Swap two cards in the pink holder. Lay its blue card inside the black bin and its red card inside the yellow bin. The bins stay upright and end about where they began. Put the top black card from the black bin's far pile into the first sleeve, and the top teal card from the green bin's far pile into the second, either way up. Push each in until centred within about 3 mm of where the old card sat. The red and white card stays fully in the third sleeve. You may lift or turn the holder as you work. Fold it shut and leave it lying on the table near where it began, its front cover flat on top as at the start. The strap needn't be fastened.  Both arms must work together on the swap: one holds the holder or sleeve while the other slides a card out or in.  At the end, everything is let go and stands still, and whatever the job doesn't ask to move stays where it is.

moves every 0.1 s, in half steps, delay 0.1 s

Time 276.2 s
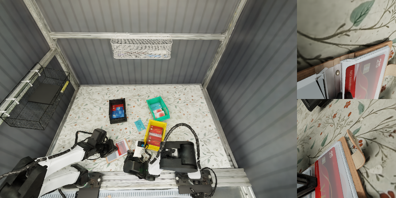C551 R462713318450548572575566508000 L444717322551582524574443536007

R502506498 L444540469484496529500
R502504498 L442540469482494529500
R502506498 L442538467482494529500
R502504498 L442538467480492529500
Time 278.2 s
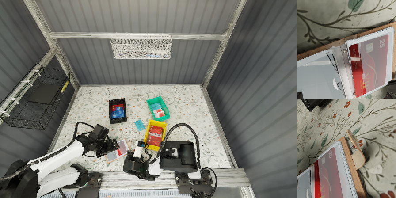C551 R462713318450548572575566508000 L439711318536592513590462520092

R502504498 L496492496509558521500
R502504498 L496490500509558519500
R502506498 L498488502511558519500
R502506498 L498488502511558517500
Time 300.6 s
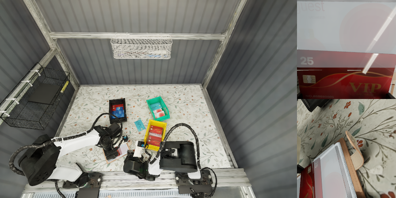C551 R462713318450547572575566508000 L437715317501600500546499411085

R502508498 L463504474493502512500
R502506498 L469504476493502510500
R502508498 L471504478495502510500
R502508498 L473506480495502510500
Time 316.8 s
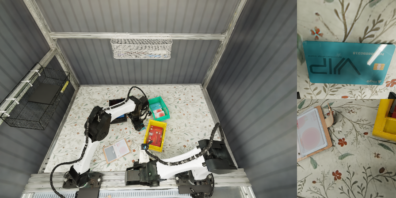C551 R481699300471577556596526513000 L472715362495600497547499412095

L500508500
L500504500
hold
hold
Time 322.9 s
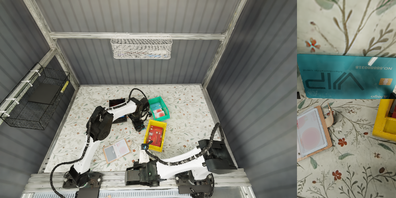C551 R481699300471577556596526513000 L473719363494600497546500411094

L500520498500502500495
L500520498500502500495
L500520498500502500495
L498520498498502500495
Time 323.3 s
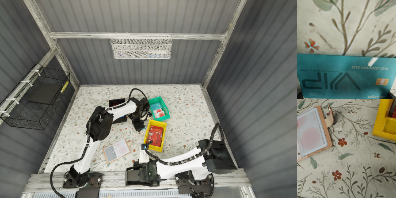C551 R481699300471577556596526513000 L473719363495600497546500411087

L498520498498500500495
L498520496498500502495
L498520496498500502495
L498520498498500502495
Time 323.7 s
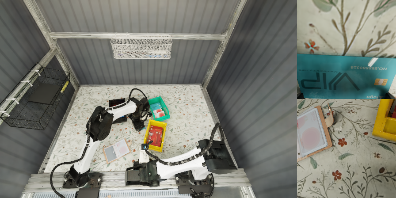C551 R481699300471577556596526513000 L473719363495600497546500411085

L498512498498502502509
L498506496
L498498496
L498490496
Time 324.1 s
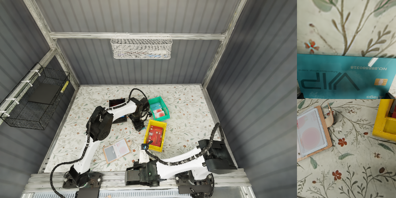C551 R481699300471577556596526513000 L473719363495600497546500411085

L496482496
L494474496
L494466496
L494460498
L496464500
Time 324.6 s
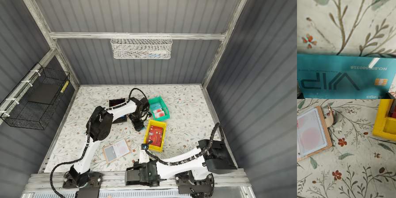C551 R481699300471577556596526513000 L473718362493600495546499411085

L498466502
L500468504
L502468504
L502468506504500496500
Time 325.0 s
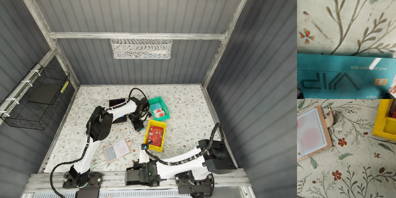C551 R481699300471577556596526513000 L472717362492600494546498411085

L502470506504500496500
L502474504504500496500
L502478502
L502486502
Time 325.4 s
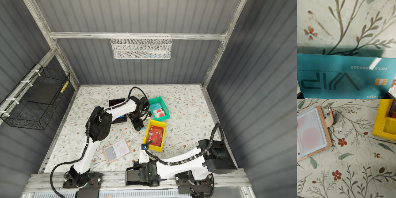C551 R481699300471577556596526513000 L472715362493600495546499411085

L500494502
hold
L500506500
L500506500
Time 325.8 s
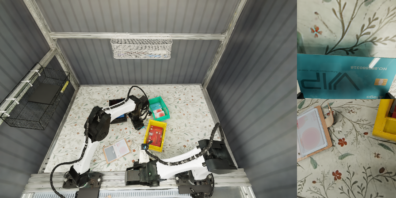C551 R481699300471577556596526513000 L473713362494600497546499411085

L500506498
L500506500
L500506500
L500506500
L500506500
L500504500
L500504500
L500504500
L500504498
L500504500
L500504500
L500504500
L498482494
L497458490
L481442473
L468428460
L451436441502498500500
L438456428
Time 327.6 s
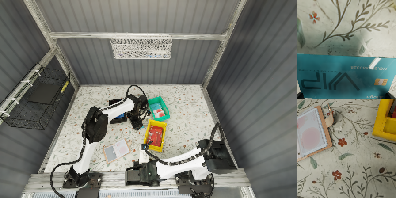C551 R481699300471577556596526513000 L470708359494600496546499411085

L438480430500496502500
L441492437
L445494443504494500500
L447492445506494500500
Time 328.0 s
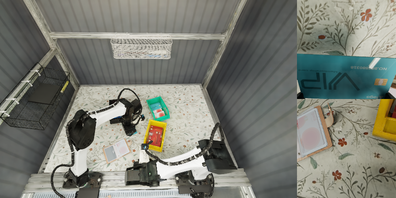C551 R481699300471577556596526513000 L459705346492599493546498411085

R498502500 L447488447506494500500
R498502502502500502500 L445490447506494500500
R496502502 L445494445506494500500
R483506515505502512500 L443498443506494500500
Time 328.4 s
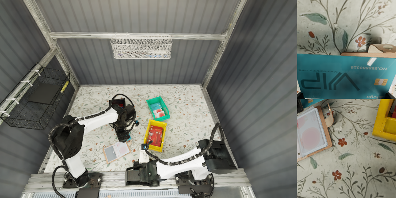C551 R480699300471577556596526513000 L451704336492599493547498412085

R470512528509506521500 L441500443506494502500
R462516536511508527500 L443502445506492502500
R451518549514512535500 L445506445506494502500
R439512557517512545500 L445512445506494502500
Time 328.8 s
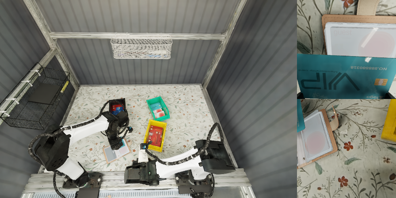C551 R477701302467574558594533511000 L442704325492599493548498412085

R430508560519514549500 L449518449504496502500
R431502556519512549500 L454522455
R437492547517510545500 L464520466
R450490539516510541500 L475520477
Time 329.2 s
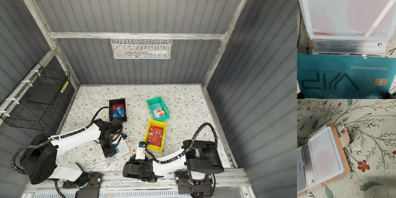C551 R469706310458564565587548509000 L434707316491599493549498413085

R458490534514508535500 L483518487506498500500
R468494530512508529500 L488518491506496500500
R476496527511506523500 L488516493
R485494521509506519500 L490510497
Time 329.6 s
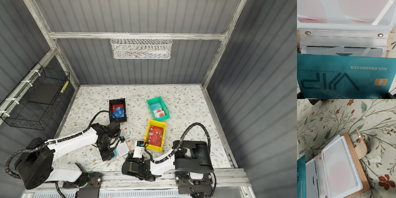C551 R463707314452555569580559509000 L432710313492599493549498413085

R491498518505504512500 L494510500
R497502516506504508500 L496512502
R501510516504504506500 L498516502
R501514514504504504500 L498516502
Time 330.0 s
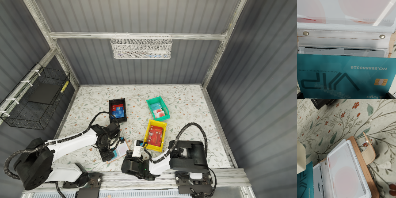C551 R461707315450551570577563509000 L432711313492600495550499413085

R503512512 L496514500
R504504508 L494512498
R504500508 L492508498
R506500508 L492508498
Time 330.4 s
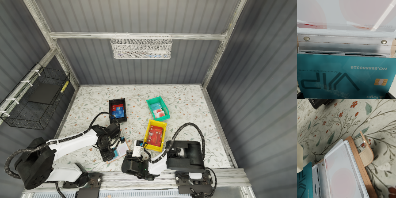C551 R461709316450551570577563509000 L432712313493600496550499413085

R506500506 L490508495
R506502506 L490508495
R506502506 L492506496
R504500504 L496502498
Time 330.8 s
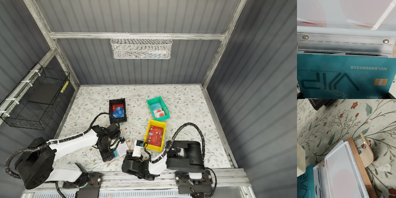C551 R461709316450550571577564509000 L431713313492600495550500414085

R502498504
hold
hold
hold
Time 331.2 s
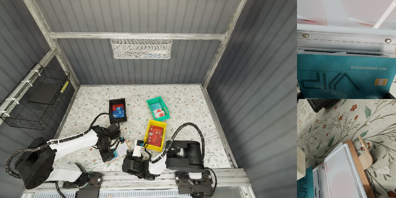C551 R461709317450549572576564509000 L431713313491600496551501414085

hold
R502510500 L500504500
R502518502 L500504500498502502500
R502518502 L500506502
R500518502 L502504504
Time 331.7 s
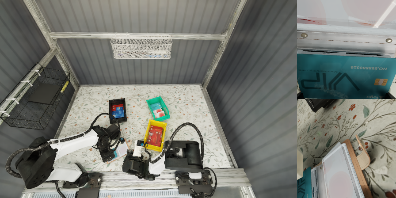C551 R462710317451549572577564509000 L431713313490599495551500414085

R496512500 L506504506
R496512500 L506504506
R498514498 L506506506
R498512498 L506506506
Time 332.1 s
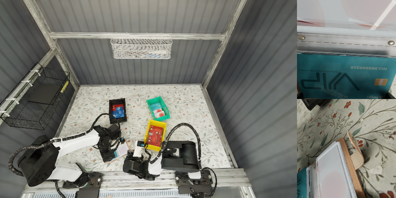C551 R462713318451549572577563509000 L431714313490599494551500414085

R500510498 L506508504
R502510498 L504506504
R502510498 L502502502
R502510498
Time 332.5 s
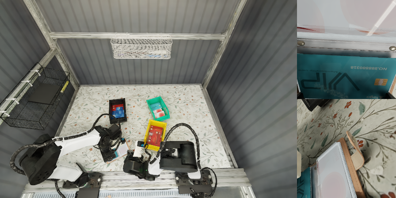C551 R462713318450548572575565509000 L432715313490599495550500414085

R502510498
R502510496
R502510496
R502510496
R502510496
R502510496
R504510496
R504510496
R504510496
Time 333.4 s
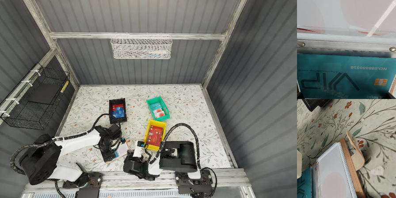C551 R462713318450548572575565509000 L432715314490599495550500414085

R504510496
R504510496
R502508496 L502500502
R504508496 L504500502
R504510496 L506502504
R502508496 L508502504
R504508498 L508502504
R504508498 L510502505
R502508498 L510500505500500498500
R504508498 L512500507
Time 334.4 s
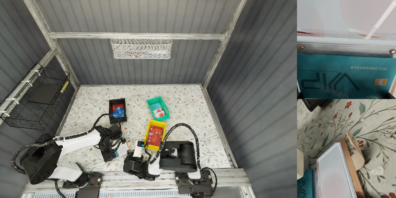C551 R462713318450548572575565509000 L432716314490599495550500413085

R504508498 L512498507
R504508498 L510498507
R504508498 L510498505
R504508498 L510498505
R504508498 L510498505
R504508498 L508498504
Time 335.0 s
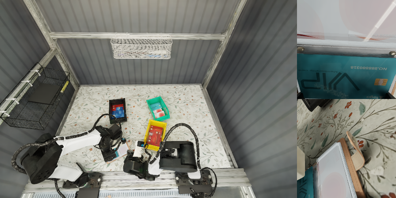C551 R462713318450548572575565509000 L432716314490599495550500413085

R504508498 L506498504
R504508498 L504498502
R504508498
R504508498
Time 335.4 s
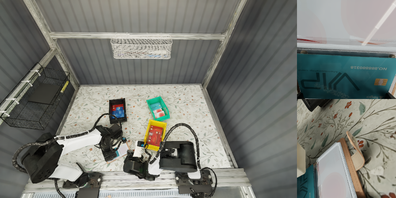C551 R462713318450548572575565509000 L433716315491599496549501413085

R504508498
R504508498
R504508498 L502500500
R504508498 L504502500
R504508498 L506502500
R504508498 L506500500
R504508498 L506500502
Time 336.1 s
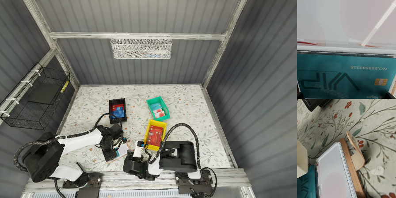C551 R462713318450548572575565509000 L434716315490599495550501413085

R504508498 L508500502
R504508498 L508500502
R504508498 L508502502
R504508498 L506500502
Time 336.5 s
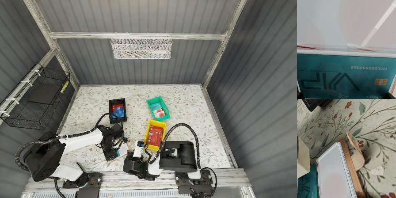C551 R462713318450548572575565509000 L435716315490599495550501413085

R504508498
R504508498
R504508498
R504508498
R504508498
R504508498
R504508498
R504508498
R504508498
R504508498 L502500500
R504508498 L504500502
R504508498 L504500502
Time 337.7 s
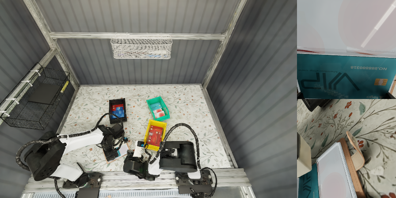C551 R462713318450548572575565509000 L435716315491599495550501413085

R504508498 L506502504
R504508498 L506502502
R504508498 L506502504
R504506498 L506500502
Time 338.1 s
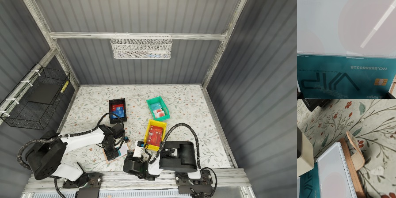C551 R462713318450547572575565509000 L436716316491599495550501413085

R502506498 L506500504
R502506498 L506502502
R502506498 L506502504
R502506498 L506502502
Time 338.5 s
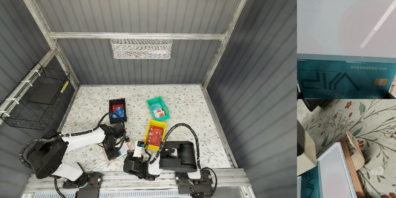C551 R462713318450547572575565509000 L437716316491599495550501413085

R502506498 L506502504
R502506498 L506500504
R502506498 L506500504
R502506498 L504500504
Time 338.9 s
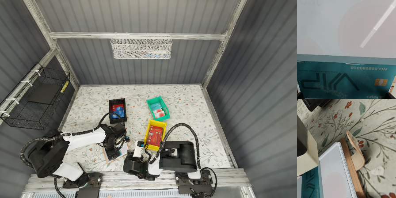C551 R462713318450547572575565509000 L437716316490599495550500413085

R504506498 L504500504
R504506498 L504500504
R502506498 L504500504
R502506498 L504500504
R504506498 L504500502
R502506498 L504500502
R502506498 L504500502
R504506498 L504500502
R502506498 L504500502
R502506498 L504500502
R502506498 L504500502
R502506498 L502500502
R502506498 L502500502
R504506498
R502506498
R502506498
R504506498
R504506498
R502506498
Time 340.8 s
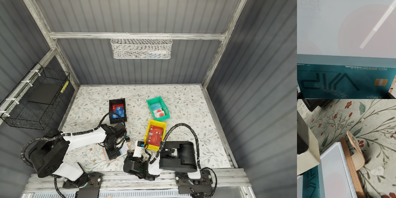C551 R462713318450547572575565509000 L438716317491599496550501413085

R504506498
R502506498 L502500502
R504506498 L506500502
R504506498 L508500504500500498500
R502506498 L512500507
R504506498 L512500507
R504506498 L516500507
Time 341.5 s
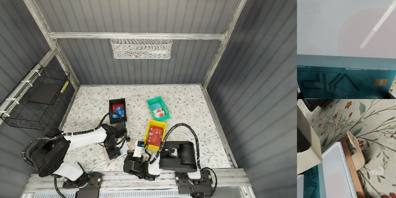C551 R462713318450547572575565509000 L438716317491599495550501413085

R502506498 L516500507
R504506498 L518500509
R504506498 L518500509
R502506498 L518500507502498496500
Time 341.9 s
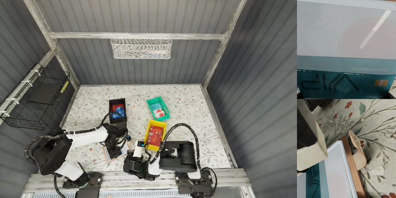C551 R462713318450547572575566509000 L440716318491599496549501413085

R504506498 L514500505
R504506498 L512500503
R504506498 L512500503
R504506498 L512500503498498498500
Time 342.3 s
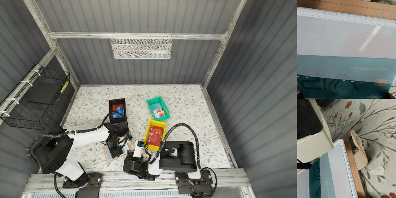C551 R462713318450547572575566509000 L442716320492600497549501413085

R504506498 L508500500
R504506498 L504502498
R504506498 L502502496
R504506498 L502502496
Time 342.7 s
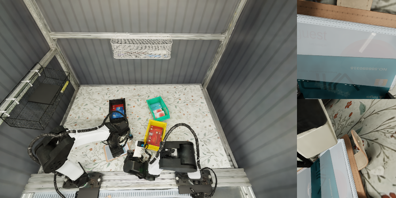C551 R462713318450547572575566509000 L443716320493600497550501413085

R504506498 L500500496
R504506498 L500500496
R504506498 L500500496
R504506498 L500500496
R504506498 L498500494
R504506498 L498500494
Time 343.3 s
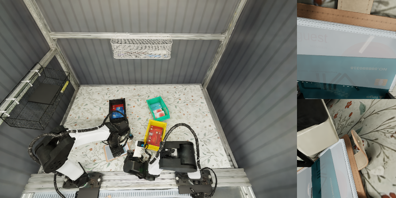C551 R462713318450547572575566509000 L444716320493600497550501413085

R504506498 L498500494
R504506498 L498500494
R504506498 L498500494
R504506498 L498500494
R504506498 L498500496
R504506498 L498500496
R504506498 L498500496
R504506498 L498500496
R504506498 L498500496
R504506498 L498500496
R504506498 L498500496
R504506498 L498500496
R504506498 L498500496
R504506498 L498500496
R504506498 L498500496
R504506498 L498500496
R504506498 L498500496
R504506498 L498500496
R504506498 L498500498
R504506498
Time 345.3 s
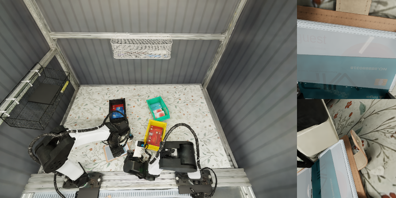C551 R462713318450547572575566509000 L444716320493600497550500414085

R504506498
R504506498
R504506498
R504506498
R504506498
R504506498
R504506498
R504506498 L498500500502500502514
R504506498 L498500500502500502511
R504506498 L498502504502500500507
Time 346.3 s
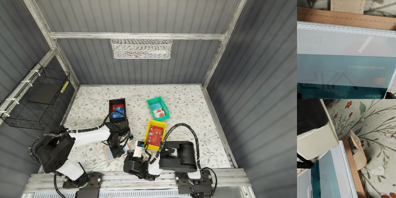C551 R461713318450547572575566509000 L444716319493600495550499413092

R504506498 L497502512
R504506498 L497502512
R504506498 L499502510
R504506498 L499502510
R504506498 L500502508
R504506498 L498492508
R504506498 L496484504
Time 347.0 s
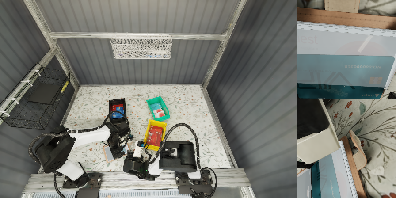C551 R461713318450547572575566509000 L444716319494600495550499413095

R504506498 L500462506
R504506498 L506442506
R504506498 L511444511504488500500
R504506498 L510458509502474500500
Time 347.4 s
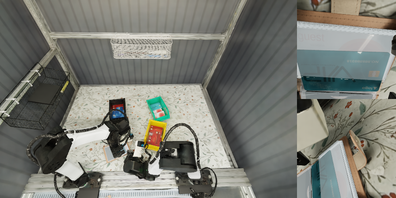C551 R461713318450547572575566509000 L445712320495600496550499414095

R504506498 L502478500500458502500
R504506498 L500486498500448502500
R504506498 L504488498500444500500
R504506498 L508488502500440500500
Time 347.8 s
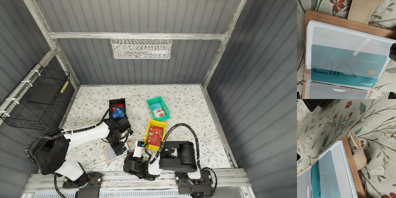C551 R461713318450547572575566509000 L446709321495600496564500423095

R504506498 L510490505502440498500
R504506498 L510492505502438498500
R504506498 L510494503500438498500
R504506498 L512494505500438496500
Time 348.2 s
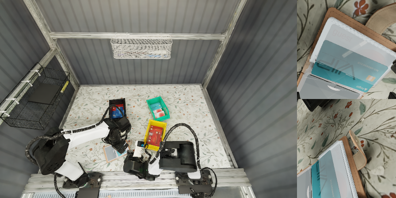C551 R461713318450547572575566509000 L447708322496600497583501444095

R504506498 L516496509500438496500
R504506498 L515496511502438496500
R504506498 L517498513502438496500
R504506498 L515498513502438496500
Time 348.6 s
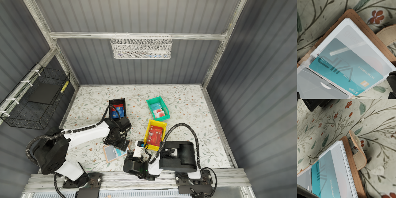C551 R461713318450547572575566509000 L448708322498600496595501469095

R504506498 L515498513502436496500
R504506498 L517498513502436496500
R504506498 L515498513504436496500
R504506498 L515498513504438496500
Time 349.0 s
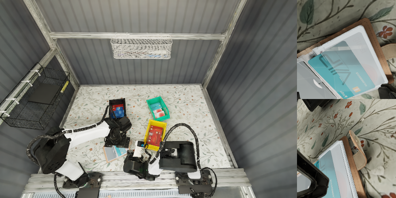C551 R461713318450547572575566509000 L449708323500600497600500497095

R504506498 L515500511502438496500
R504506498 L513500511502438496500
R504506498 L514508509502444498500
R504506498 L516514509502452498500
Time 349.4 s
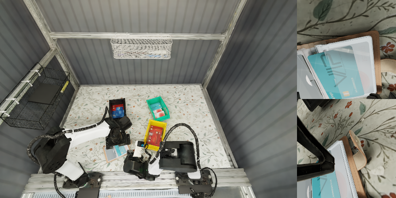C551 R461713318450547572575566509000 L450709324502600499597499525095

R504506498 L512512507502466498500
R504506498 L506516504500478500500
R504506498 L504516502500488500500
R504506498 L500522498500494502500
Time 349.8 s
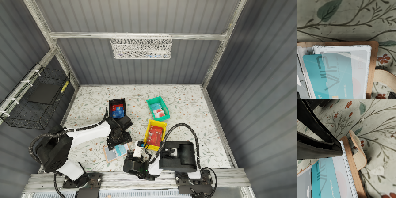C551 R461713318450547572575566509000 L452710325503600501591497540095

R504506498 L498526496
R504506498 L496528494
R504506498 L496522494
R504506498 L496516496
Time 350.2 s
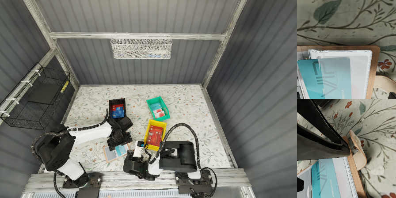C551 R461713318450547572575566509000 L452712326504600501591496542095

R504506498 L496510496
R504506498 L496508494
R504506498 L494510494
R504506498 L494510494
